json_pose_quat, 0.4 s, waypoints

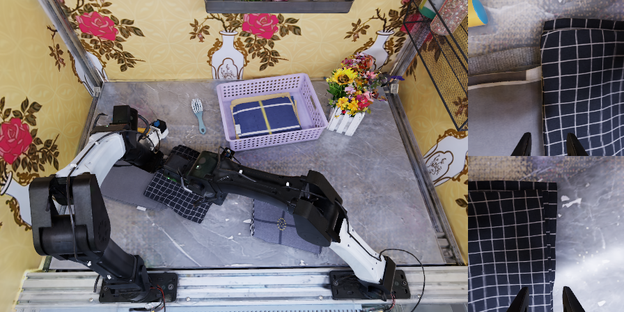R 258 109 65, 33 -4 -94, -47 -87 -13, 31. L 343 288 75, 25 -19 -95, -46 -89 6, 32. Camera -86 44 839, 51 0 -86, -1 -100 -1
{"right": {"position": [0.258, 0.109, 0.065], "rotation": [0.022, -0.953, 0.251, -0.166], "gripper": 0.031}, "left": {"position": [0.343, 0.288, 0.075], "rotation": [0.066, 0.961, -0.227, 0.146], "gripper": 0.032}}

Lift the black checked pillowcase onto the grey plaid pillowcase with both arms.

{"right": {"position": [0.258, 0.107, 0.065], "rotation": [0.006, -0.951, 0.251, -0.179], "gripper": 0.033}, "left": {"position": [0.350, 0.282, 0.085], "rotation": [0.082, 0.955, -0.236, 0.162], "gripper": 0.033}}
